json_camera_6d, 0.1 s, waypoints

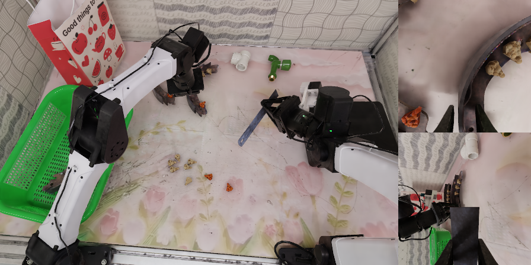R 185 -69 693, -54 -41 73, 47 57 67, 26. L -35 -132 830, 7 19 98, 99 -15 -4, 25. Camera 711, -2 -45 -89
{"right": {"position": [0.185, -0.069, 0.693], "rotation": [0.694, -0.710, 0.116, 0.473, 0.572, 0.671], "gripper": 0.026}, "left": {"position": [-0.035, -0.132, 0.830], "rotation": [-0.138, -0.971, 0.195, 0.988, -0.149, -0.042], "gripper": 0.025}}

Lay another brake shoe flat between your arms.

{"right": {"position": [0.184, -0.069, 0.694], "rotation": [0.701, -0.704, 0.114, 0.471, 0.577, 0.668], "gripper": 0.000}, "left": {"position": [-0.037, -0.133, 0.827], "rotation": [-0.138, -0.970, 0.198, 0.988, -0.148, -0.038], "gripper": 0.000}}
